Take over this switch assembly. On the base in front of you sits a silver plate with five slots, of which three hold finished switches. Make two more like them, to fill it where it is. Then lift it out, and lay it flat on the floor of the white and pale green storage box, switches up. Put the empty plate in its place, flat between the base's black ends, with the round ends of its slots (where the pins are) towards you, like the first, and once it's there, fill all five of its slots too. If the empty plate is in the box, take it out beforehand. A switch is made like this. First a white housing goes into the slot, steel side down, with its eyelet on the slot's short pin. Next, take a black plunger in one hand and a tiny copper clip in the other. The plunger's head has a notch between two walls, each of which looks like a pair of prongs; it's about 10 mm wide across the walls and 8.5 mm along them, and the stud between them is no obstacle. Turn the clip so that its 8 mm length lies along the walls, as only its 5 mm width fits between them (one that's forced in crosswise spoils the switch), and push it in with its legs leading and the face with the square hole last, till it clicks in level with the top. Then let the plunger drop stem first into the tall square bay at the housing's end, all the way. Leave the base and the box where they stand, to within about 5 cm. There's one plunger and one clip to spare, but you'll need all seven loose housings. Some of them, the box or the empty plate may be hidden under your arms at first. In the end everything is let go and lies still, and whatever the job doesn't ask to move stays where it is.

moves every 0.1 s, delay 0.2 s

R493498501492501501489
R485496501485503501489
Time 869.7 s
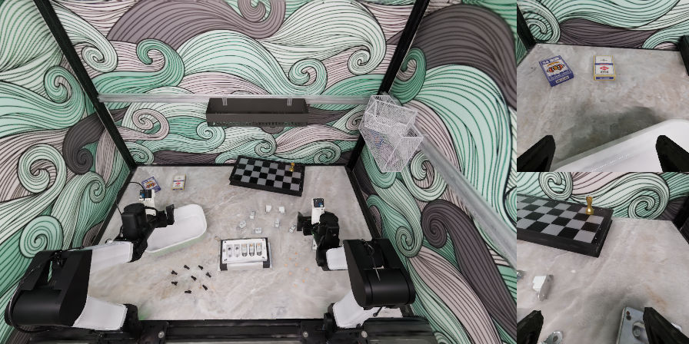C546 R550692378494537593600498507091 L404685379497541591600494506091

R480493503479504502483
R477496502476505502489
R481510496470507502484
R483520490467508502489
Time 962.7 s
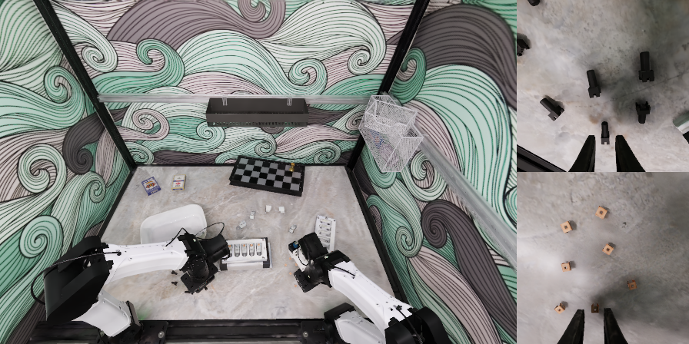C546 R538711319489597520587500549018 L452711315495600500568503573019

L501498500500497497500
L500498500499498497500
L499498499499498498500
L499498499
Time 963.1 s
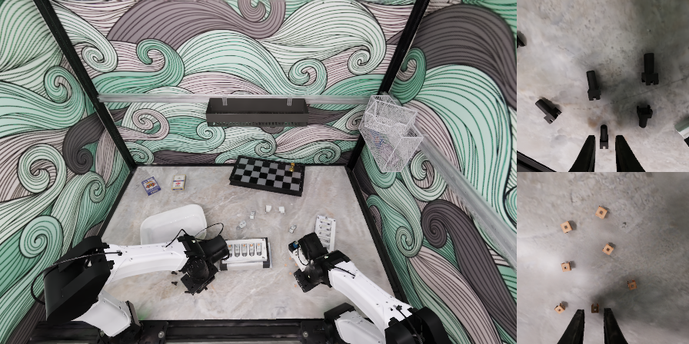C546 R538711319489597520587500549018 L452711315496600501567502574019

L499498499
L500497499
L501497500
L501497500
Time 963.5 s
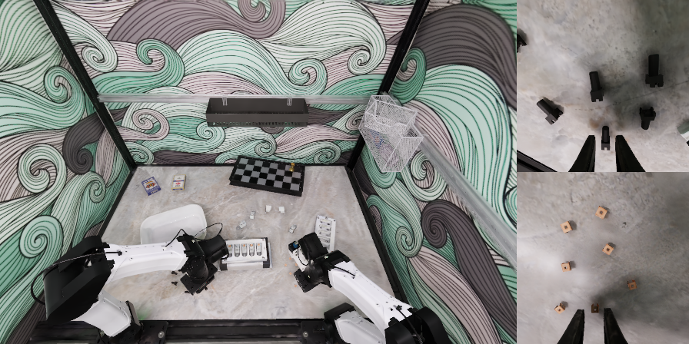C546 R538711319489597520587500549018 L452711315496600499566503575019

L500498500
hold
hold
hold
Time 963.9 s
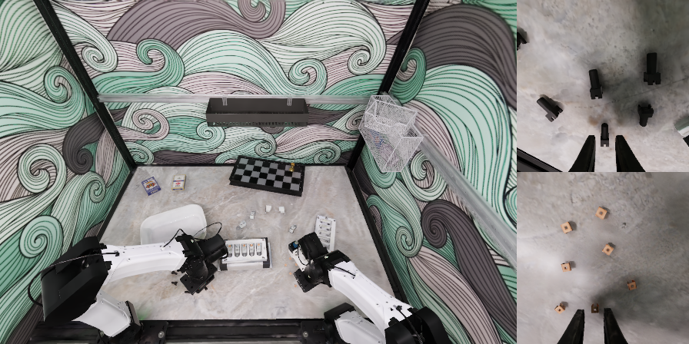C546 R538710319489597520587500549018 L452711315498600500566502575019

hold
R500503500 L500503500
R500505500 L501506499
R500506500 L501506499
R501508500500499500500 L502507499
R501510500 L502509499
R501510498 L502508499
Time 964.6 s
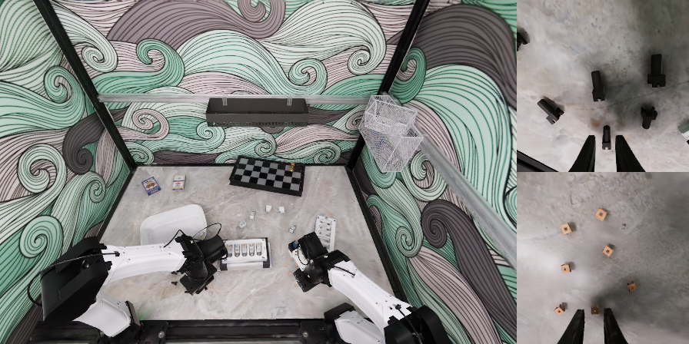C546 R538711319489597520587500549018 L452712314498600500565502576019

R501509496 L501507499
R501508496 L502506500
R501507496 L501506499
R501507496 L500505499
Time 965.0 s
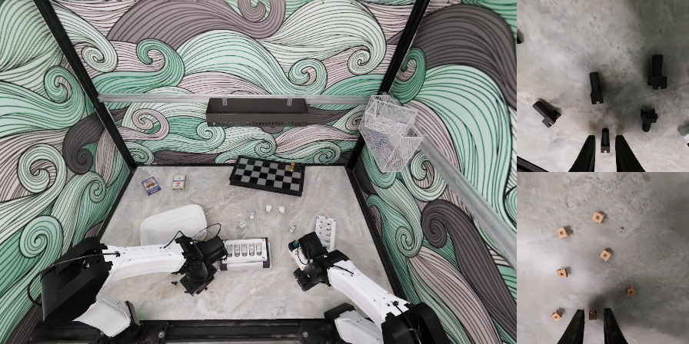C546 R538711320489597521588499548018 L452712315499600501565500576019

R501507495 L500505498
R501506496 L500504498
R500503498 L501503499
hold
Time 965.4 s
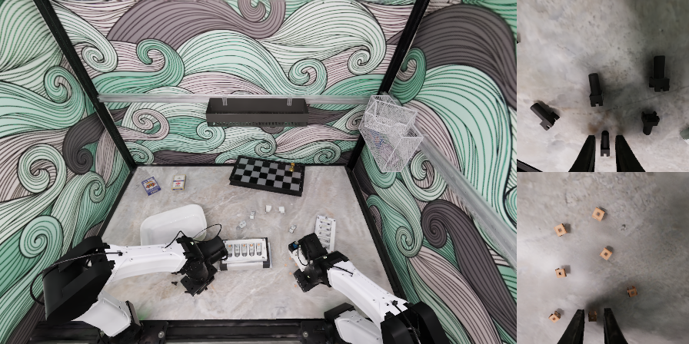C546 R538713319489597520587499549018 L452713314498600500565502576019

hold
hold
hold
hold
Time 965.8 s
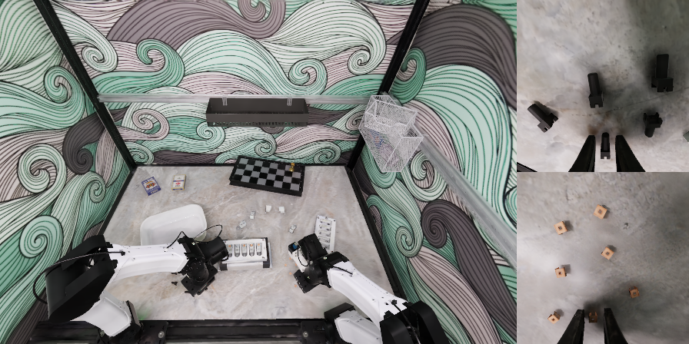C546 R538713319489597520587500550018 L452714314498600500565502576019

L500499500500501500481
R500499500 L500499500500500500481
L500499500500500500494
L500499500500500500494
L500499500500500500494
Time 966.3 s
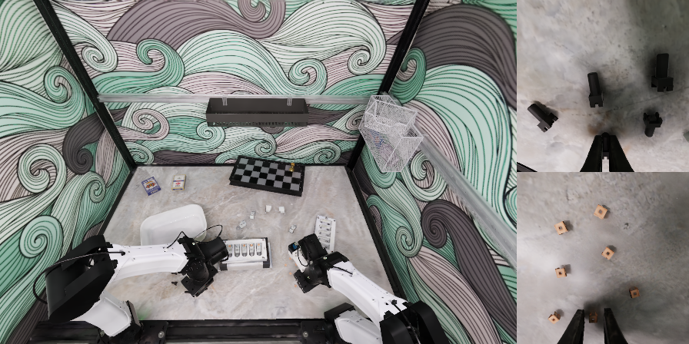C546 R538713319489597520587500550018 L452714314498600500565502576007

hold
R500499500500499499481 L496495496498500502494
R500499500500499500481 L492490493496500503494
R500499500501499500494 L497476497497500500494
R500499501501500500495 L505463503500500494494
R500499501501500500495 L510461507502500492494
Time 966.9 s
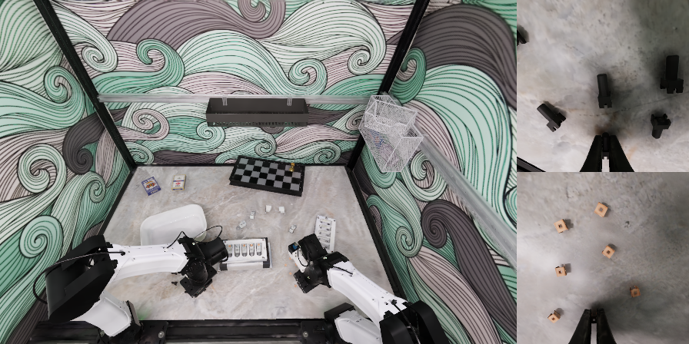C546 R538713319489597519587500550006 L450713313494600497565506576007

L513461511502500491494
L513463514502500491494
L516461518502500490494
L513467514502501491494
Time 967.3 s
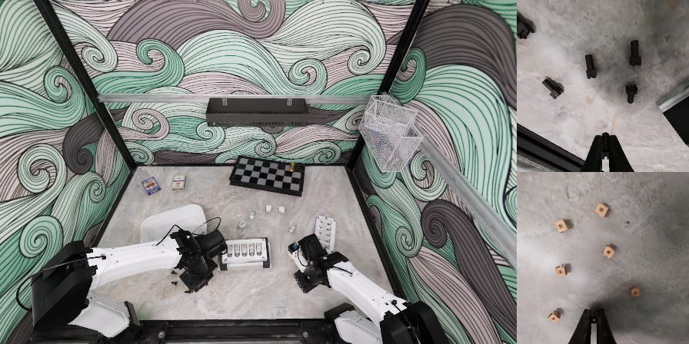C546 R538713319489597520587500550006 L455702316503600500565498576007

R500497499 L517469517502501491494
R500495498499500500495 L519472521502501491494
R500492498 L525470527503500489494
R500493499 L520479522502501492494
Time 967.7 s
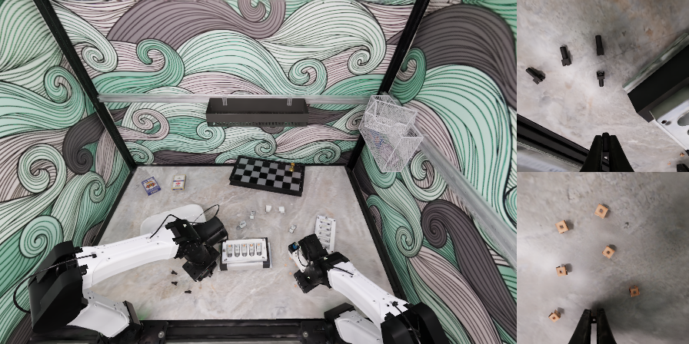C546 R538713318489597520587500550006 L462691323513599504564488576007

R496486505504497502495 L521485522502501492494
R494481509509495503495 L524488526502501492494
R491476513513493504495 L530486534503500490494
R492480511510494504495 L526487529503501490494
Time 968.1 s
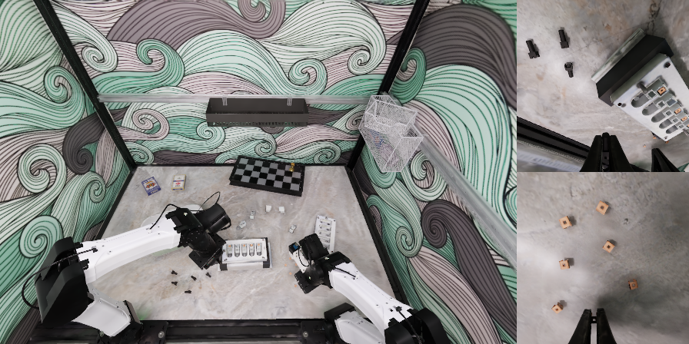C546 R538710319488597522586499551006 L467688328519598505563484576007

R491481511510493504495 L528489530504501489494
R490481512511492504495 L530492532505501489494
R488477515514491505495 L536493538505500487494
R489480514512493504495 L530493532505500489494
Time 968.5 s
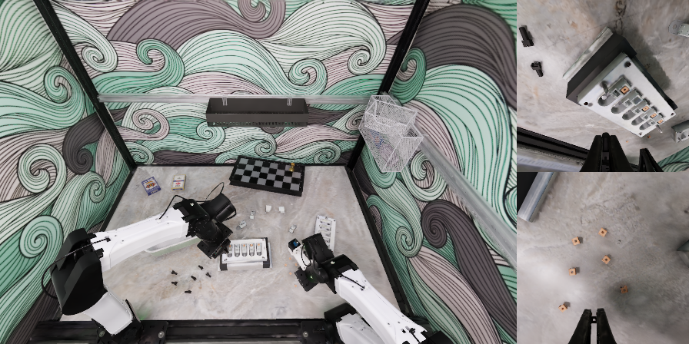C546 R536705322483593532583496556006 L473686336525597507561479576007

R488480516512493504495 L531493533505501488494
R486479519513492505495 L533494535506501488494
R483476522515491506495 L538496541506501486494
R485479519513492505495 L531496534506500488494
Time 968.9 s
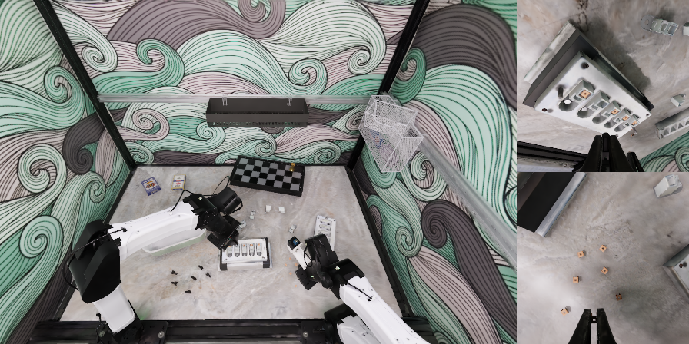C546 R534700324478589541580493560006 L481687345532594509559473576007

R485478520514492505495 L532496533506500488494
R483477522516491505495 L534496534507500487494
R482475525518491506495 L540498540507500486494
R484479521515492505495 L532498533506500488494
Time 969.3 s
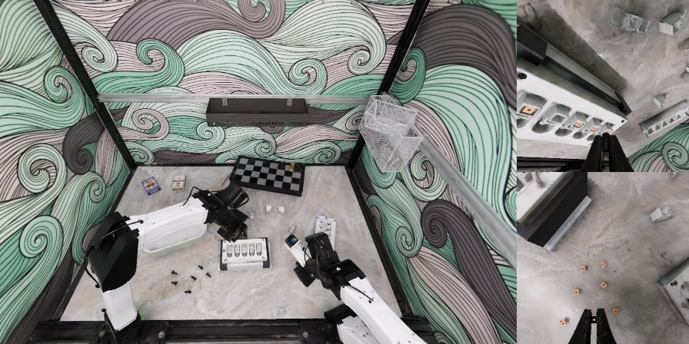C546 R532697328472584547576489564006 L489689353539591512556466575007

R481479523517491506495 L534494533507499487494
R478478526519489507495 L537490533509498486494
R481482522517490506495 L533488529509498487494
R479482525519489507495 L524489522507499490494
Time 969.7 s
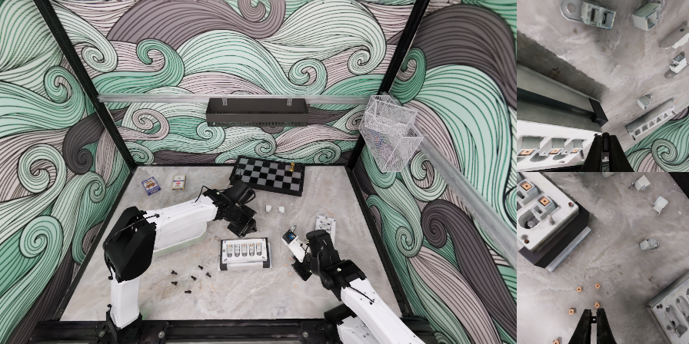C546 R528692334465575556571483568006 L497692361545588516553459574007

R477482528521488507495 L514489515505499492494
R473482533523486508495 L511488512504500494494
R472479536526486509495 L510489511504500494494
R472477538528486509495 L509490510503500495494
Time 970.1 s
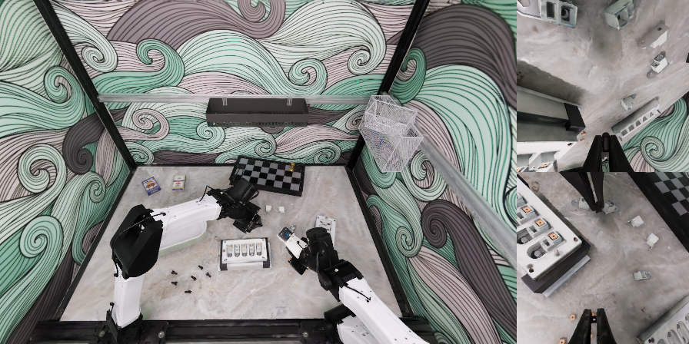C546 R521689340453563562564475573006 L501692364549585519551455573007

R473477538529486509495 L509491510503500495494
R473475536529487509495 L507492508503500496494
R475473533529488510495 L505496505502500497494
R478472528527489509495 L502498503
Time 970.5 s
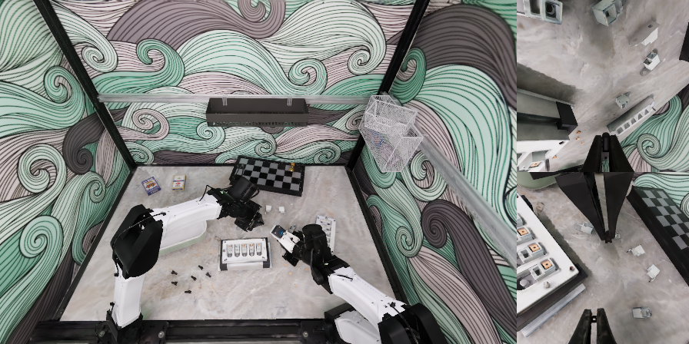C546 R515691348443552564557468576006 L503690366551583521549451572007

R485473520522492508495
R488475516520493507495
R489479513517494506495
R490486511514495505495
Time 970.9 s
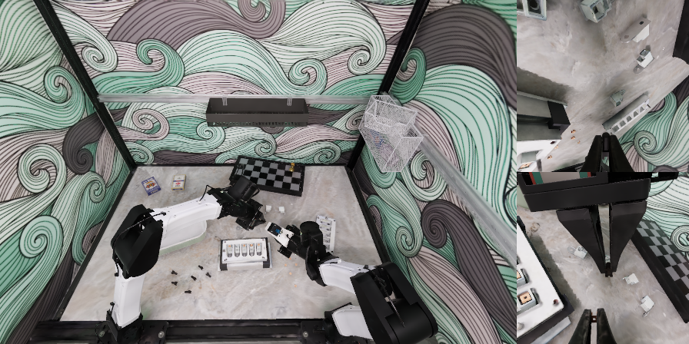C546 R509688355434536567553458574006 L504689366553582522549450572007

R491488510512495505495
R492487510512496505495
R492488510512496504495
R493487510512496504495
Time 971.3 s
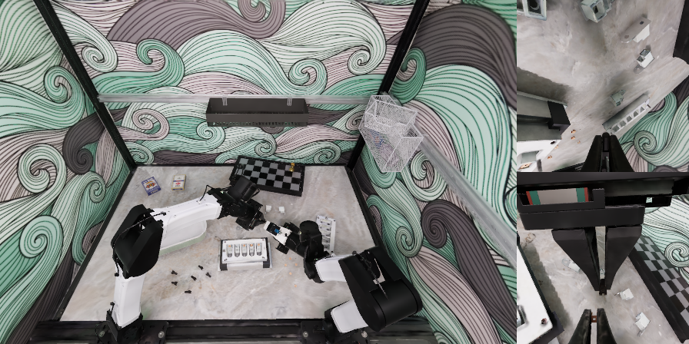C546 R507689357431530566551455574006 L504689366553582522549450572007

R495486508511497504495
R496484507509498503495
R497484506508499503495
R498486505506499503495
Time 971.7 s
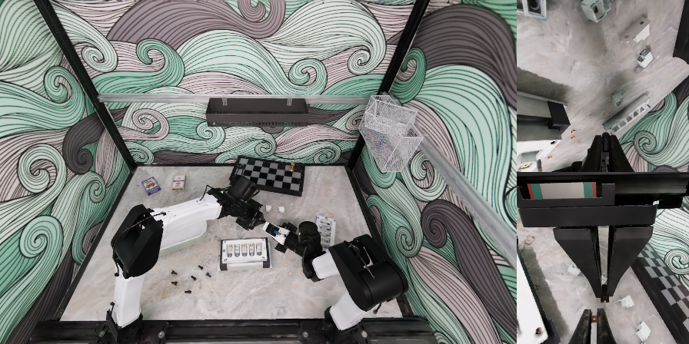C546 R506689358429526566550453573006 L504689366553582522549450572007

R498488504505499502495
R498489504505499502495
R499491504504500502495
R500495503
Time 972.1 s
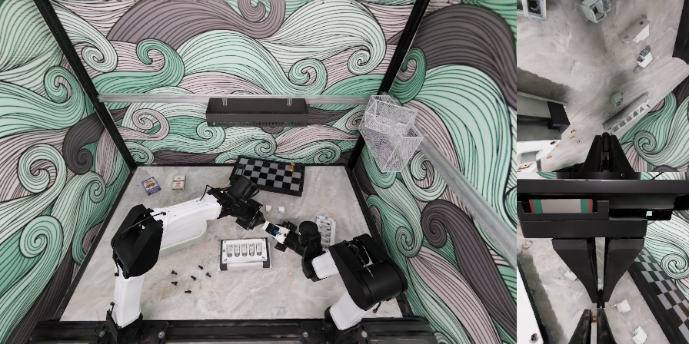C546 R505687359428523566550451571006 L504689366553582522549450572007

hold
hold
hold
hold
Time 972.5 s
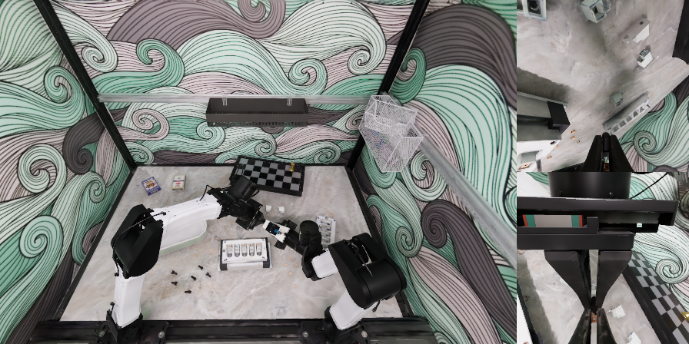C546 R505685360428520566551449570006 L504689366553582522549450572007

R499503500
R499504501
R498504502
R497503502
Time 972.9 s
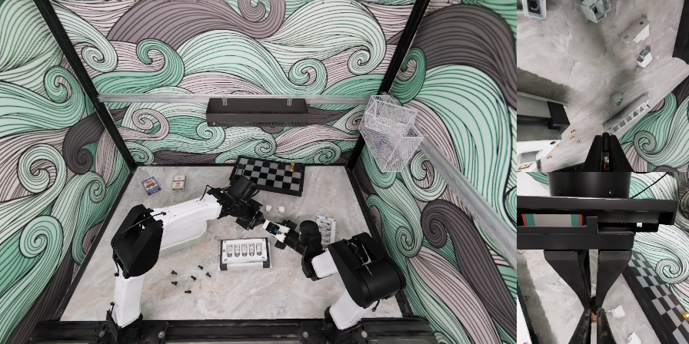C546 R505686360428520566550450570006 L504689366553582522549450572007

R497502502
R497502502
R498503502
R498503502
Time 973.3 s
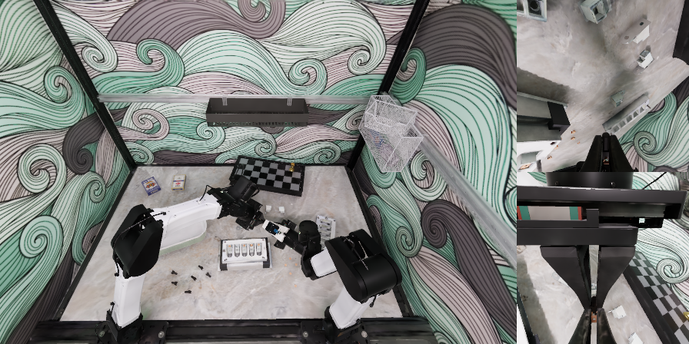C546 R505686361428520566551449570006 L503690367553582522549450572007

R499503502 L501499498
R499503501
R499503501
R500503500
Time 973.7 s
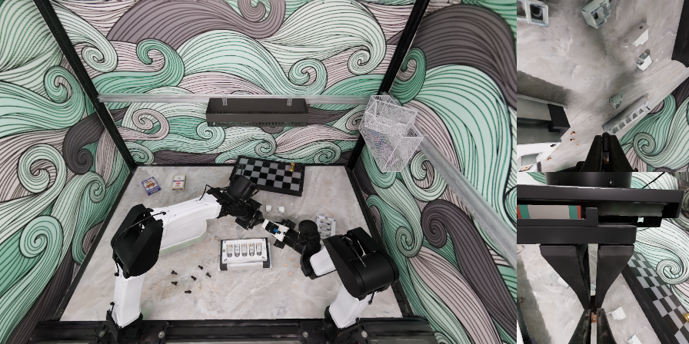C546 R504686361428519566551449570006 L503690367552582522548450572007

R500503500
R500503500
R499503500
R499503500
R500503500
R501502500
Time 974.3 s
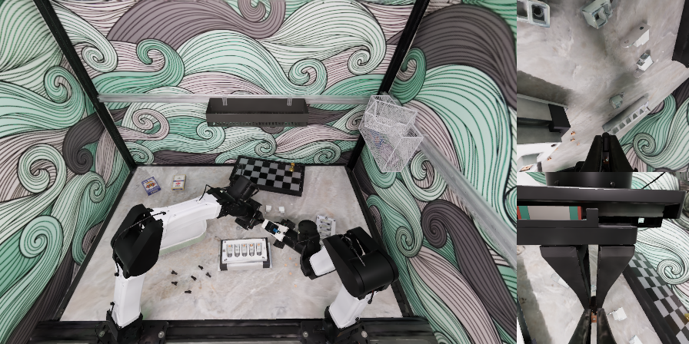C546 R504687361427519566551450570006 L503690367552583522548450572007

R502502500
R502502500
R502502500
R501502501
R500501501
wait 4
